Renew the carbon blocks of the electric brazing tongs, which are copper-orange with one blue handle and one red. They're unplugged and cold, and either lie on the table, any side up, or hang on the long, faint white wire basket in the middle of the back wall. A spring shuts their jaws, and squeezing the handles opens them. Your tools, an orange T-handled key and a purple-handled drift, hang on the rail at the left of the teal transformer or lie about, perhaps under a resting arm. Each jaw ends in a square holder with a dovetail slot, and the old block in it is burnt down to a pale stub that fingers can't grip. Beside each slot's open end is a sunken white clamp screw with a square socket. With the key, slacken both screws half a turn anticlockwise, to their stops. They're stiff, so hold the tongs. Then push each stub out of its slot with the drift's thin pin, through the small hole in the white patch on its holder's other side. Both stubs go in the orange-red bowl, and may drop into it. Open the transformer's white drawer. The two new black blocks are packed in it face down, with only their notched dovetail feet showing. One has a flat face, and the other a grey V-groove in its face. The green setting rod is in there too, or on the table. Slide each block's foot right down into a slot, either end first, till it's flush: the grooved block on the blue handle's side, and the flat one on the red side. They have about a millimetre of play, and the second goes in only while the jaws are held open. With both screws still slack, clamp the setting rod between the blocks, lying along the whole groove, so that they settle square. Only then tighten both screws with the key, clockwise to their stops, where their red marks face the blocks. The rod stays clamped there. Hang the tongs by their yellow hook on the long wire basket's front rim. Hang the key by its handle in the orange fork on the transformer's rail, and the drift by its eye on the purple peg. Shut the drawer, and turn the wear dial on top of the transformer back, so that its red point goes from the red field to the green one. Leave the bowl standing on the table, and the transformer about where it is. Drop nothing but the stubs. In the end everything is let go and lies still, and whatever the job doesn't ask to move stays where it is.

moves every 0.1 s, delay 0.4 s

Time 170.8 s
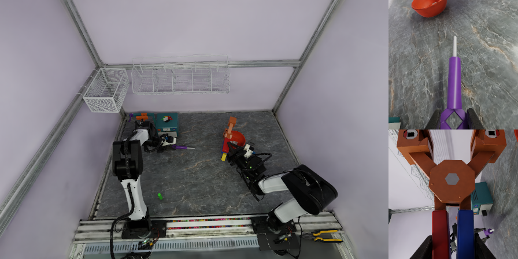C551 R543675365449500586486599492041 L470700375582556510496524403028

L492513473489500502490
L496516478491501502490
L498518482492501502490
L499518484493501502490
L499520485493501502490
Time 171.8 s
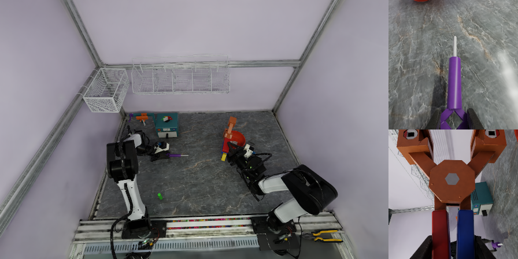C551 R543675365449500586486599492041 L462706366582556507502509400028

L499519484492501501490
L499517484493501501490
L499514484493501501490
L499512485493501501490
L499511485493501501490
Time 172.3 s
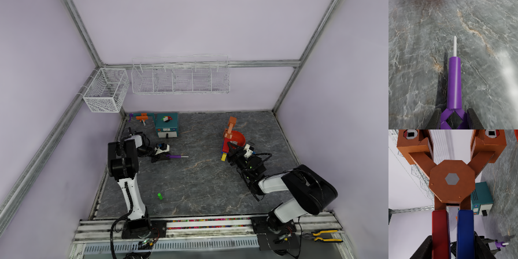C551 R543675365449500586486599492041 L462710366582556506502509400028

L499511485492501501490
L499511485492501501490
L499509486493501501490
L500506488494501501490
L500502492496501501490
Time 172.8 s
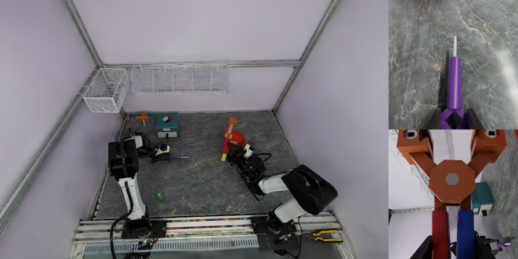C551 R543675365449500586486599492041 L462712366582556507502509400028

L500500496
hold
hold
hold
L500499502
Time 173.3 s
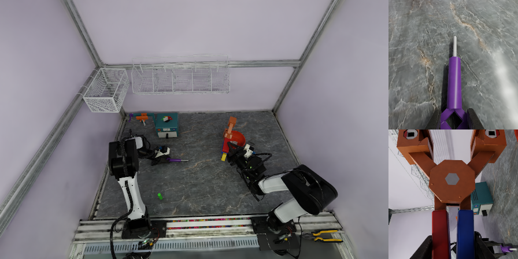C551 R543675365449500586486599492041 L461714362582557502501503400028

L500499502
L500500502
L500499502
L500499502
L500499502
R500484500 L500499502501500500518
R500470500 L500498502501500500518
R500470500 L500498502501500500513
R498468501502498496490 L500492502
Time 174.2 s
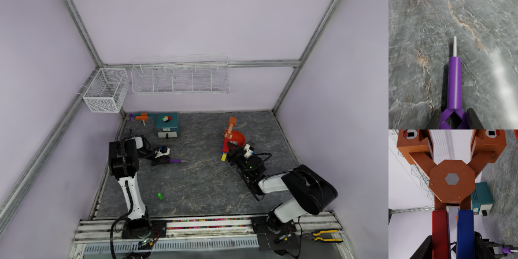C551 R543675365449500586486599492041 L461714361582557501500501400028

R496478502500496491490 L500486501
R494492500498492483490 L502480500500499503500
R493497497499489478490 L503476499500499506500
R493500496501487475490 L505478498499498513500
R491503493502485474490 L507482498498498519500
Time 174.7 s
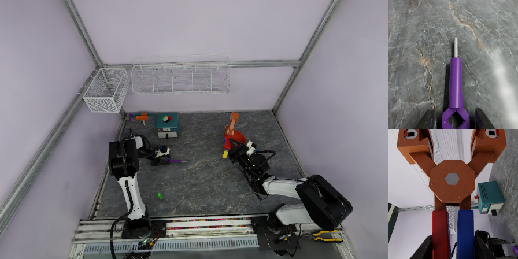C551 R544666365449497586485599495041 L461714362582557501500502400044

R490502492503483474490 L509490497496497523500
R490500491504481474490 L507496497495495526500
R490497490506480475490 L504499499495494527500
R491495489507480476490 L502499500496493528500
R490496487507479477490 L501497502497493529500
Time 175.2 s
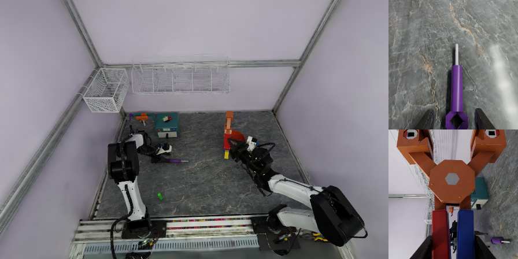C551 R542666364440510579509599495041 L463708362575566501500501400044

R491496486507478478490 L501495504498493529500
R492496486508477479490 L500492504499492529500
R492497485508476480490 L499492503499492529500
R492499484508475481490 L498492501499492529500
R491502483507475481490 L498493501499492529500
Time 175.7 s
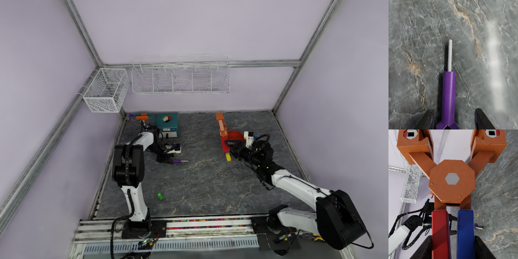C551 R540667362429524566536593505041 L468709360551586494502492400044

R491506483506474482490 L496496500495472523500
R491508481506474483490 L492500500491452517500
R492508480506473485490 L490503499489436513500
R492507478506472486490 L491502502490428511500
R492506478506471487490 L494500504491425509500
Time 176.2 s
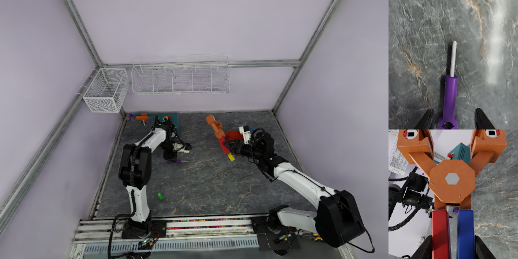C551 R538666359421534551552581527040 L471706360522597493509491401044

R492506476507471488490 L496499505492423509500
R492506474506471490490 L496499505492423508500
R493508471506471491490 L496499505492422508500
R492508470505470492490 L497499506492422508500
R492508469505470493490 L497499506492421508500
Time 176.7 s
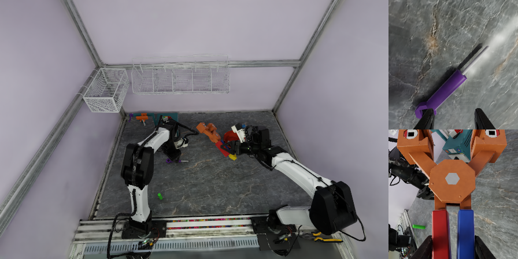C551 R535669357418545535557564552040 L470706358514599491572484433044

R491507468504470494490 L497499505492421508500
R491507466504469495490 L497499505492421508500
R489507463503469496490 L496499505492421508500
R489508461502469497490 L497499506492422508500
R489508460502470498490 L497499506492422508500
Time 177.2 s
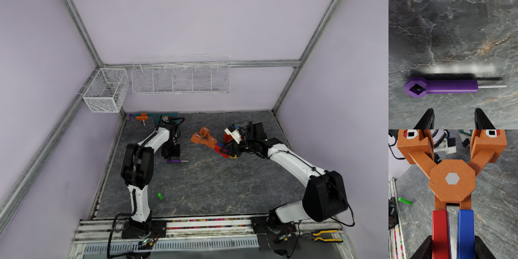C551 R534673355418554520548544576040 L471706358513599490598489517044

R490508461501470498490 L497499506492421508500
R491509461501471497490 L498497507499440511500
R492509462500471497490 L500495509505458515500
R494511461500472496490 L501498509508475515500
R495513461499473495490 L501502510509485513500
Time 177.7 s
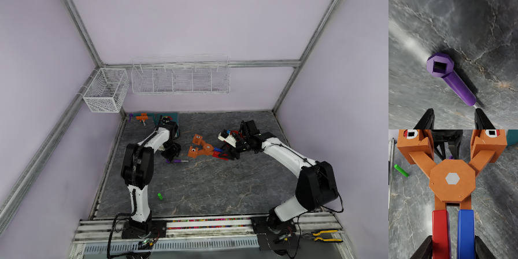C551 R532678352421561505524524594040 L471706358513599489548503588044

R496514460498473495490 L497508509507490509500
R497514460497473495490 L494513508506493506500
R500508464493480496490 L493513505504495505500
R501507464491482496490 L494514502502496504500
R502505464490483496490 L495512503502497504500
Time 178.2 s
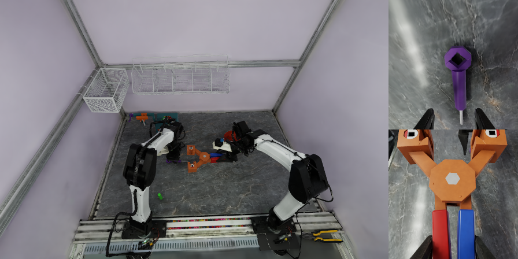C551 R528684348426566493494504600040 L474706359504600494509506599044

R501505463489483496490 L495513502502497504500
R502503463486487497490 L495512501501498504500
R504502462485488496490 L495511500501498503500
R504502463484489496490 L496511500501498503500
R503502462485488496490 L495511500501498503500
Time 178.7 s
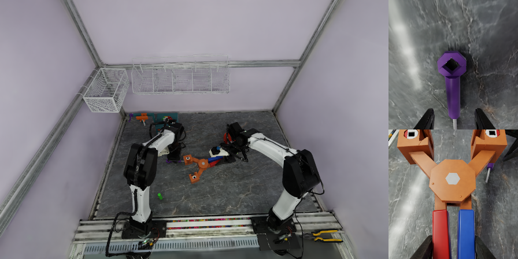C551 R527689346432572485470491595040 L473709360502600497505503600044

R503503461484487496490 L495511500501498503500
R504502461483490496490 L496510500501498503500
R506499463482493496490 L495509500501498503500
R507496464480496496490 L495507500501498503500
R507495464479498496490 L495506499501498503500
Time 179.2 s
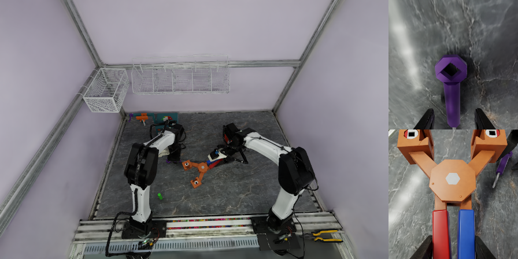C551 R525692345436574481456485589040 L473712360502600497505503600044

R507495464479499496490 L495506499501498504500
R507495464479500496490 L495506499501498504500
R507495465479500496490 L496504500501498503500
R507495467480500497490 L497502500
R507495471482500497490
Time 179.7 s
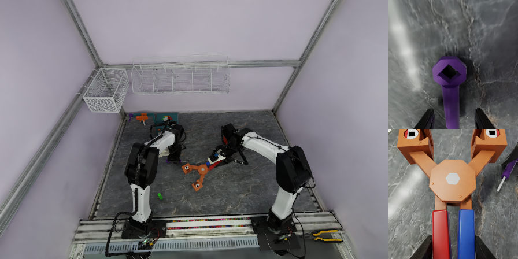C551 R525694344438575479450483585040 L473713360502600497505503600044

R507496474484500497490
R507497478487501497490
R507498482489501496490
R507499485491500496490
R506500488494500497490
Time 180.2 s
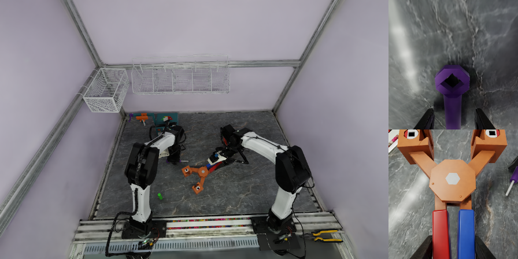C551 R525693341439574472449489585040 L472714360499600498503502600044

R505500492496500498490
R503501496
R502501498
R501501499
hold
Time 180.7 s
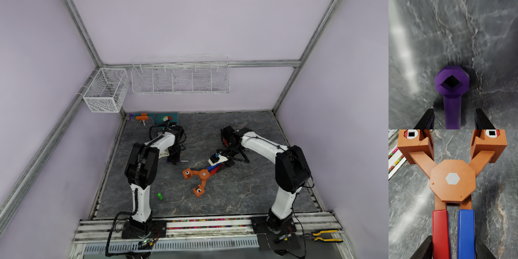C551 R526692336440573466449498586040 L472714360499600498502502600044

hold
R501509500 L501500500500500500460
R501518500 L501500500500500500460
R501526500 L500499500500500500478
R500530502 L500499500500500500486
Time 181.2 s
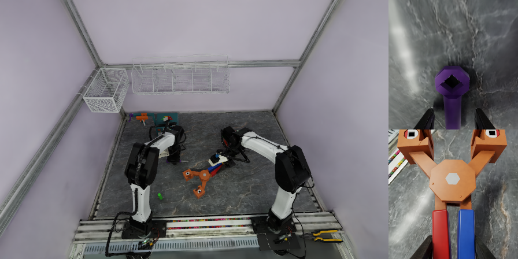C551 R527692336441572465449500586040 L472714360499600498502502600044

R499531504 L500493500500500500486
R498531505 L500487500500500500486
R498529506 L496480502502502501490
R498528506 L493473505504504502490
R498524506 L485469510509510506490
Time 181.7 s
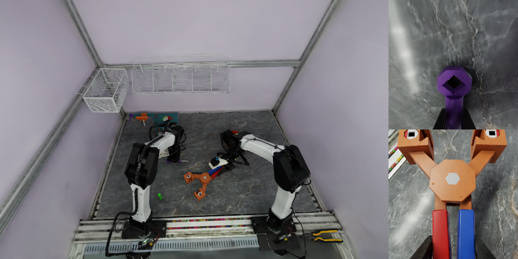C551 R528699334441572464449502586040 L472714360499600498502502600015

R499520505 L478468514513514509490
R499517505 L470470516515518512490
R499516504 L465475516516519514490
R499513503 L463479517516520515490
R500509503 L464478520517521516490
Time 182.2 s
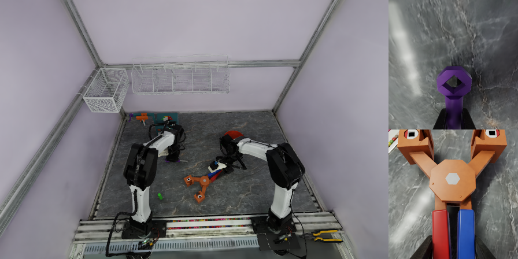C551 R528708334442573464449502586040 L470710360496600499507501600015

R500506502 L465476523519521516490
R500506502 L465475525520521516490
R501506502 L465474526520521516490
R501506501 L465473528520521516490
R501505501 L466472529521522516490
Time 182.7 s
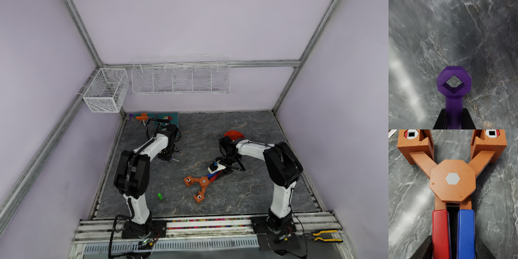C551 R527711335441572465449500586040 L459705361484598513526491596015

R502504501 L467470530522522516490
R502504501 L468469531522522517490
R502504501 L469466533523522517490
R501504500 L469465533523522517490
R501504500 L469463533524522517490
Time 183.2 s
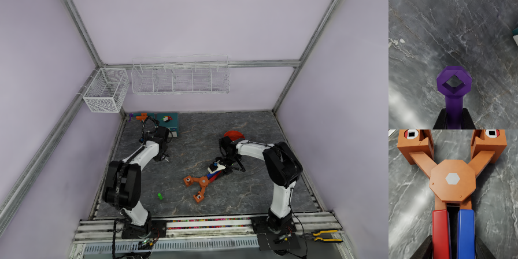C551 R527712335440572465449500586040 L445700364474590535553483583015

R501504500 L471461534525523516490
R501504500 L473459535525524516490
R501503500 L475457535526525516490
R502503500 L476455535527525516490
R502503501 L477453534528526517490
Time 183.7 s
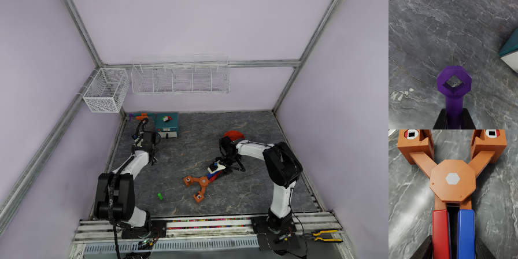C551 R527712335440572465449500586040 L431697367471579554573482566015

R502503501 L477451534528526517490
R501503500 L477448534529526518490
R501503500 L477448533529526519490
R502503501 L479452532528526519490
R502503501 L480455530527526519490
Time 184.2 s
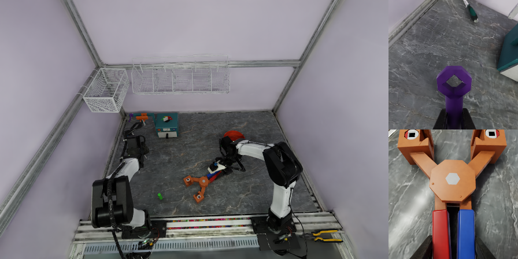C551 R527712335440571465449499586040 L419694372476566572588484544015

R502503501 L486457532524523517490
R502503501 L491455535523519516490
R502503501 L497452534521515514490
R502503501 L498451533520511512490
R502503501 L497455529517507510490
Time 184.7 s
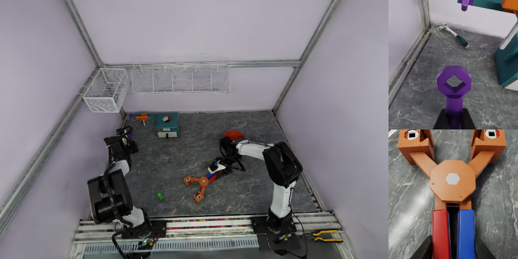C551 R527712335439571465449500586040 L407689378487549586597490520015

R502503501 L497460528515505508490
R502503501 L497463525514504507490
R501503500 L498465524513504507490
R501503500 L499465523513503507490
R502503501 L499465524513503507490
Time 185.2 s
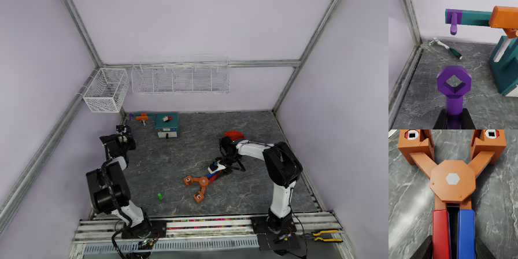C551 R527712335439571465449500586040 L405686385495542591600495508015

R502503501 L499466523513503507490
R502503501 L497467520512502507490
R502503501 L497468517512502506490
R502503501 L497467515512502506490
R502503501 L497468514512502506490
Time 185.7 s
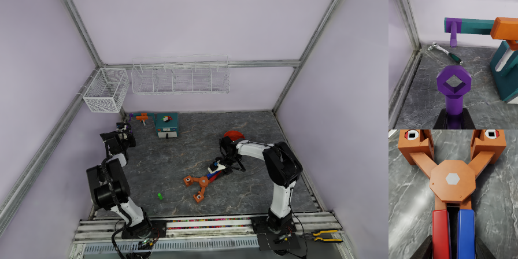C551 R527712335439571465449500586040 L405685389496541591600495507015

R502503501 L497469514512502506490
R502503501 L497469514512502506490
R502503501 L497471512511502506490
R502503501 L498476509510502505490
R502503501 L500484506507501504490
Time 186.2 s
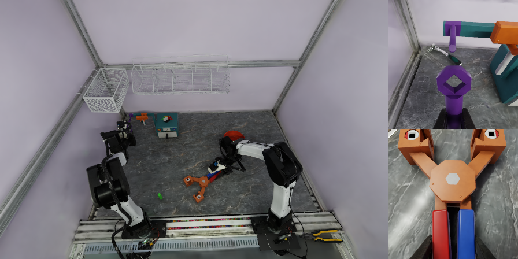C551 R527712335439571465449500586040 L405685390496540591600495506015

R502503501 L501490503504501502490
R502503501 L501495502
R502503501 L500498501
R502503501
R502503501
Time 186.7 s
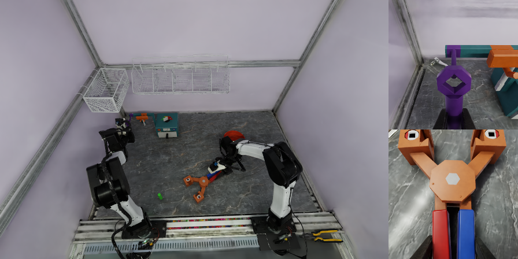C551 R527712335439571465449500586040 L404678393495532595600500505015

R502503501
R502503501
R502503501 L500504501
R502503501 L500506503
R502503501 L499508505
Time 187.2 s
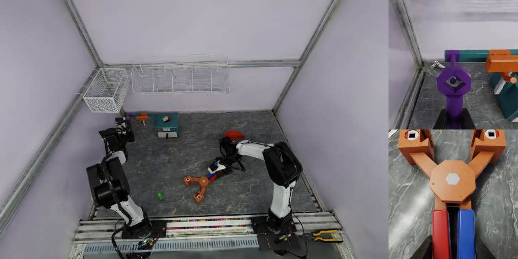C551 R527712335439571465449500586040 L404677394496530595600501504015

R502503501 L499508506
R502503501 L499505506
R502503501 L500503506
R502503501 L500503506
R502503501 L499503506
R502503501 L498503504
R502503501 L498501502
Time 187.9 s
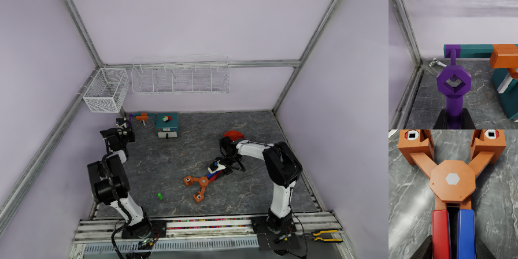C551 R527712335439571465449500586040 L404680396496532595600500504015

R502503501 L498499501
R502503501 L499498500
R502503501
R502503501
R502503501
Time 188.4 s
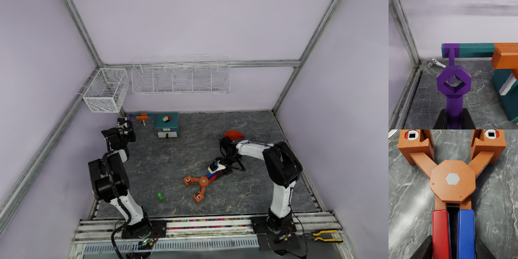C551 R527712335439571465449500586040 L404682397497532595600500503015

R502503501 L498500500
R502503501 L498500500
R502503501
R502503501
R502503501
R502502501
R502503501 L500501501
R502503501 L500503503
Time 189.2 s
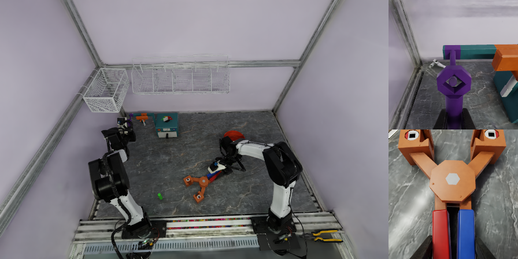C551 R527712335439571465449500586040 L404681397496531595600501504015

R502503501 L500504504
R502503501 L500505505
R502503501 L499505506
R502503501 L499503507
R502503501 L499502508
R502503501 L500502508
R502503501 L499501508
R502503501 L499502507
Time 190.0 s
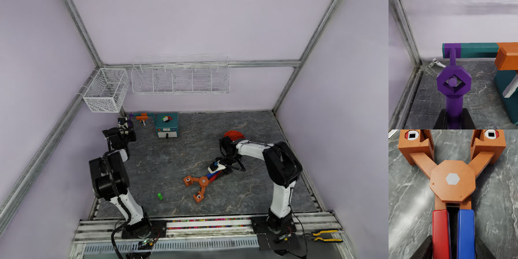C551 R527712335439571464449500586040 L404683399496531595600501504015

R502503501 L499501505
R502503501 L500501503
R502503501 L500501502
R502503501 L500502502
R502503501 L499502501
